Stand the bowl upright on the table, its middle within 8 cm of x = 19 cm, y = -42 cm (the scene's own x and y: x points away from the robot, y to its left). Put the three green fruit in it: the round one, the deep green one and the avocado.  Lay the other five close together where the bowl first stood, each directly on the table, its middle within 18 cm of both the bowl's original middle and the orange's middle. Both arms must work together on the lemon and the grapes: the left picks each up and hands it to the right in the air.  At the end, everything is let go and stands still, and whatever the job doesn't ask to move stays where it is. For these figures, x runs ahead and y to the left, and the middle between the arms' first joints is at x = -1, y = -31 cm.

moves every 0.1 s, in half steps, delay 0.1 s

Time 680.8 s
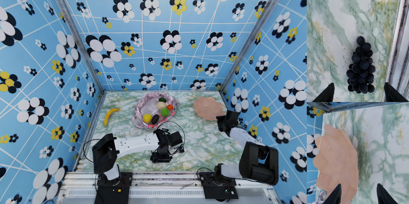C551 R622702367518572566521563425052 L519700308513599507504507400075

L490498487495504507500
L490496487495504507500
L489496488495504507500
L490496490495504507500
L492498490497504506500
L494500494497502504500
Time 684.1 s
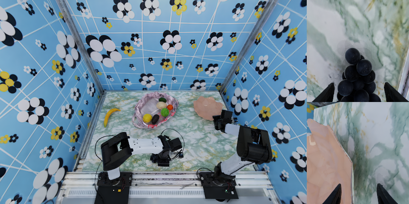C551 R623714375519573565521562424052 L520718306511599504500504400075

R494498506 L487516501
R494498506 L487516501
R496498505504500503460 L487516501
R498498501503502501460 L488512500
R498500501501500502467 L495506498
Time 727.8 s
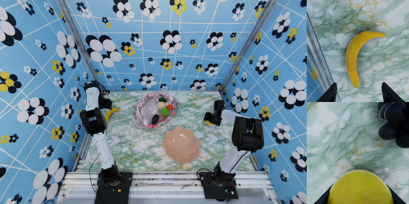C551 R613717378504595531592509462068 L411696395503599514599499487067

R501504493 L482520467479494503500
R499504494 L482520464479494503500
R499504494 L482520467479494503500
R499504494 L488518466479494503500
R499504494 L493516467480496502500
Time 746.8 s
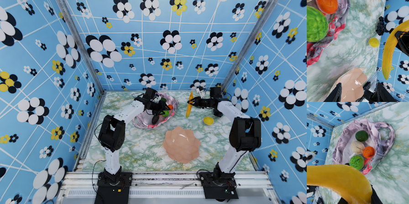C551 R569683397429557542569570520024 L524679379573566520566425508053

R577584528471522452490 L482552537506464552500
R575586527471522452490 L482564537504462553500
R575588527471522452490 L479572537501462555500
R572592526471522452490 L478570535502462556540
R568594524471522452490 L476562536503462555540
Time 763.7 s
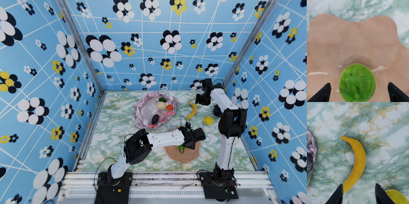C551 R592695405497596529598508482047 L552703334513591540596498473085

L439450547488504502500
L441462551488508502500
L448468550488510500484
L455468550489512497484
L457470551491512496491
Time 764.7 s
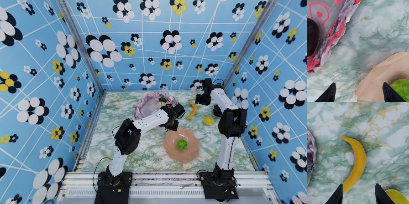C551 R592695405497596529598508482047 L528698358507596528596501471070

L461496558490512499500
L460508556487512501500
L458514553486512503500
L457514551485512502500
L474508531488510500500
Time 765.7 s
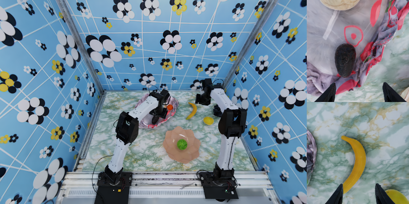C551 R592695405497596529598508482047 L512698379506598520594501466070

L490506510493504499500
L493504513494504497500
L494504515494504497500
L494504510494504497500
L496504509494504497500
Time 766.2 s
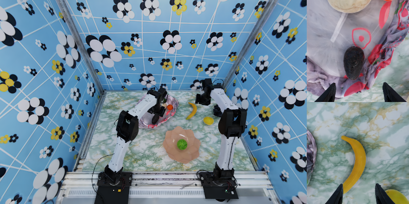C551 R592695405497596529598508482047 L508699383505598518594502465070

L498506508494504497500
L498506508494502497500
L498504505
L501504502
L506502499
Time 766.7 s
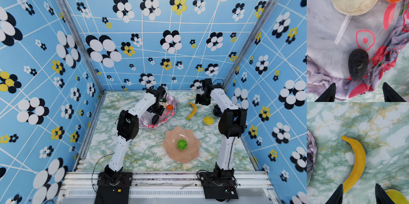C551 R592695405497596529598508482047 L507699385504599516593502464070

L506502499
L507504501
L509504500
L507504501
L504502500
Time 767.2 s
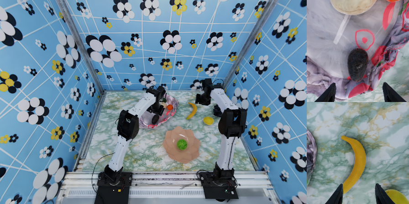C551 R592695405497596529598508482047 L507699385505599515593501464070

hold
hold
hold
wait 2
L498514508496492497508
L497528515491484496508
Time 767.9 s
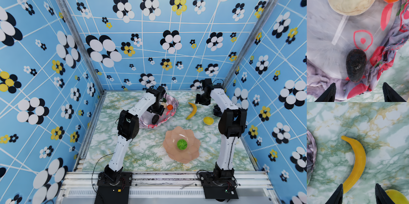C551 R592695405497596529598508482047 L508699385507599515593499464071

L500546512484474493505
L500558504480468493500
L506558494484474493500
L510550494493482495500
L510534494497490495500
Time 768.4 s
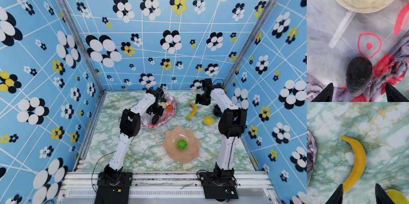C551 R592695405497596529598508482047 L507709387508599507597494475077

L510532497498494497500
L509528500
L508526498
L505532493
L504532491
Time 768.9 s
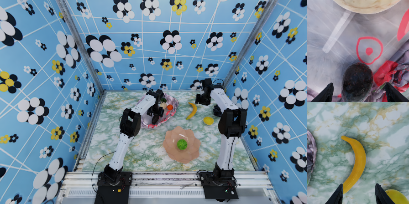C551 R592695405497596529598508482047 L508713388510599507597492477077

L504530491
L502528492
L502526492
L501526490
L503526489
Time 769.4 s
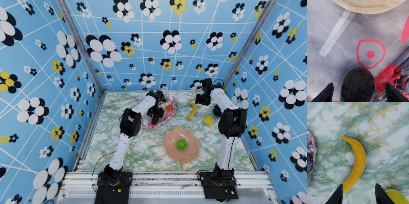C551 R592695405497596529598508482047 L508715388510599507597492477077

L501522490
L502522492
L501520490497496502500
L500520488497496502500
L500518488497496502500
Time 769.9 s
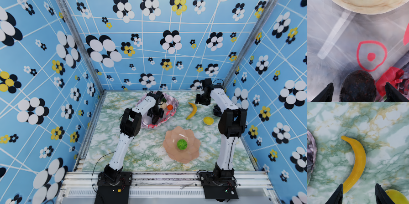C551 R592695405497596529598508482047 L508717388510599508597492477077

L500516488497496502500
L499514489
L499512489
L500510491497498502460
L503502496498498501460
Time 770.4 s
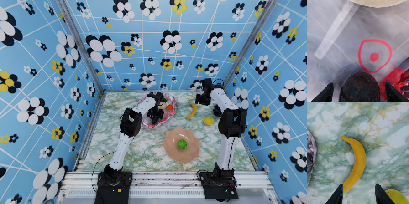C551 R592695405497596529598508482047 L507719387509599506597492479068

L503498498500500500460
L503498498500500500460
L502498499500500500460
L502498499500500500460
L500500500
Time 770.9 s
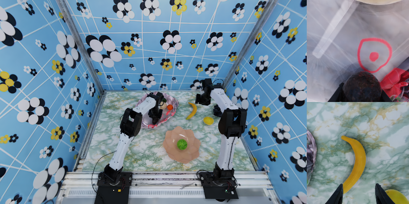C551 R592695405497596529598508482047 L508719387509599506598492480044

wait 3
R482502501502486499522 L500478500
R466502501503470498521 L498460501
R452504504504456495511 L500432500502502499490
R437506503506448494500 L501412497503504498490
R429508503507442496500 L504406479503510498490
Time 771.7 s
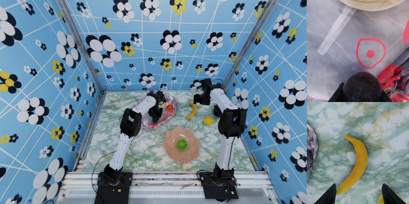C551 R590694406496595530600506493068 L508714387509599507598492480044

R427510504507440496500 L507404464505516497490
R431510504507440496500 L515400448507522496490
R432512506507440496500 L522394440512524493490
R430514507507438496500 L525404429514526492490
R429512508507438496500 L524422425512524493490
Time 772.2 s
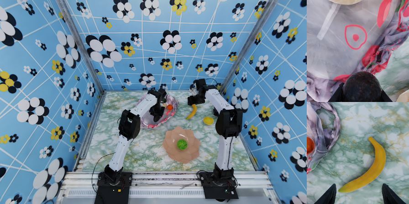C551 R578695407490595531596502526068 L511702380511599508595492471044

R427506509508438498500 L531438428514524492490
R426498511510438497500 L534448433516524491490
R427496509510438497500 L535454435517524490490
R429500503508438498500 L535454435517522489490
R430504498505438497500 L536454437518522488490
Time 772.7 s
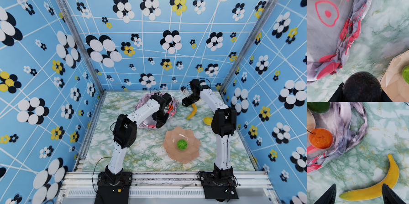C551 R566697410483594530582496558068 L518695362514599508590491457044

R431506495503438496500 L537454438518522488490
R428506494503438496500 L538460437518522488490
R429506491503438496500 L538464437519520489490
R431508488501438497500 L537472438519520489490
R433508487501440497500 L537478438519518489490
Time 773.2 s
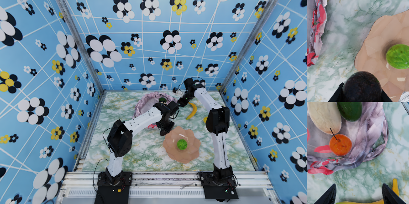C551 R554697412477593527557490582068 L525692346519598511582490443044

R444508485499448498500 L538492445518516488490
R453508481497456499500 L538502449518516488490
R468506479496470500500 L536520462517516486490
R478504480494480501500 L535528476519514485490
R483504482495488503500 L528514493517510486490
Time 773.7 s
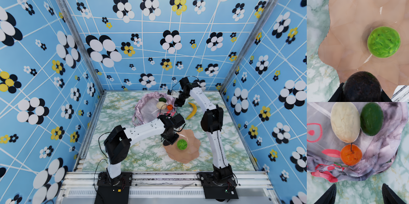C551 R546698413473593524535487593068 L531697331522597512572492432044

R485504485495492503500 L527510508518508483490
R484506484495492503500 L528506517518508483490
R484506484495494503500 L519512514516510487490
R488506486495494503500 L518508513514508488490
R491506489495496503500 L519506514512508489490
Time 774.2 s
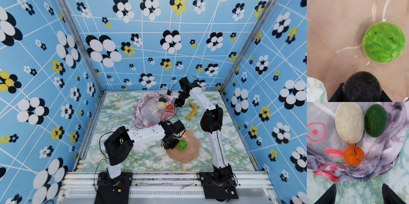C551 R544698412472594522532487594068 L533705328526595514569492428044

R498506492 L514506513511506491490
R501506497 L511502512510504492490
R502504499 L509506511507504496490
R503504501 L506510510507504496490
L505512509506504499490
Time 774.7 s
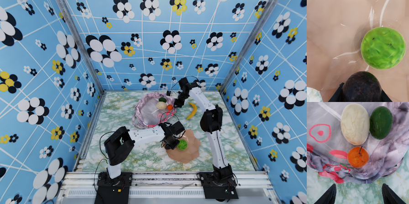C551 R543698411471594520530489595068 L535706329530594516568491427044

L505516509506504499490
L505516509506504499490
L502512508506504499490
L501510506
L501506506
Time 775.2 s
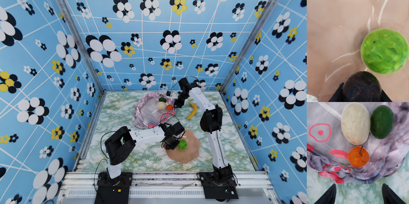C551 R543699411471594519530490595068 L536708329531594517568491427044

L501504506
R502498503 L499504507
L498506505
L498504505
R499496503 L498504505
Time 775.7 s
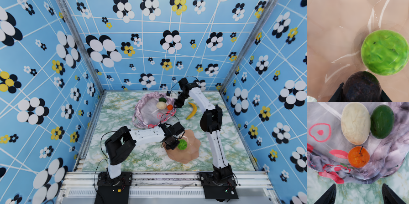C551 R543699411471594519530490595068 L536709330531593518567491426043

R499496503
hold
hold
hold
hold
R482502505503504501500 L499500498498498501526
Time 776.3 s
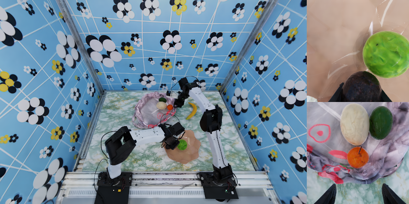C551 R543698411471594520530489595068 L536709330531593519566493425043

R466506512505506504500 L499500498498498501526
R452514520505508504500 L499500498498498501523
R441522526505510504500
R452536524503512505500 L496478497
R469548517499514503500 L493460495
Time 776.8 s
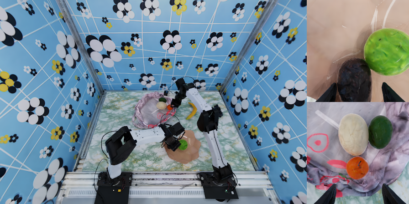C551 R537701413469593521532489594068 L536709330531593518566493425068

R487554514498514501500 L488434495
R495560516497512499500 L491406496
R498560513496508497500 L494388497504500491500
R497552511498506497500 L494388497506500490500
R499536510 L491408496502500492500
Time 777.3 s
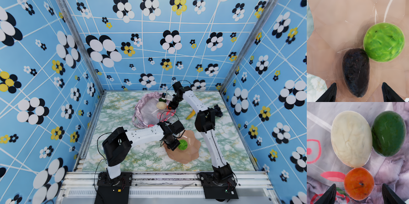C551 R535711415470593519537493593068 L533702329528594517566494426068

R499522510 L490426494
R499520507 L493438495
R500522504 L495440496
R500514504 L498442497502500492500
R499508507 L499442498504500491500
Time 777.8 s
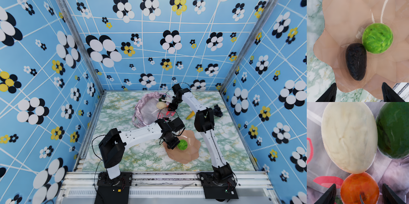C551 R535716415470594518537493593068 L531694328527595517567494426068

R499508507 L502444499504500491500
R501508506 L503444501504500491500
R500510504 L505448502504498491500
R502512503 L504454503504498491500
R502512503 L504458503504498491500
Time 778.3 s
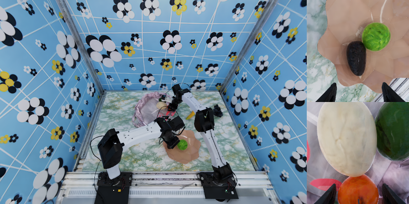C551 R535717415470593519537493593068 L530691327527595516567494426068

R500510504 L504460503506500490500
R500508504 L506460503505500488500
R502508503 L506460503505500488500
R502508503 L506464503504498491500
R501506502 L506478503503500494500
